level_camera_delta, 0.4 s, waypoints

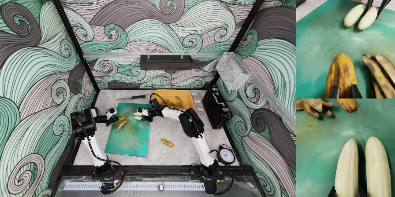R -47 865 524, -74 67 6, 5 -3 100, 24. L -250 857 513, 79 50 34, 40 0 -92, 15. Camera 892, 0 76 65, 100 0 0

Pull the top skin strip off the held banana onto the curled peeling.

R499498501500499500515 L500499501500501500516
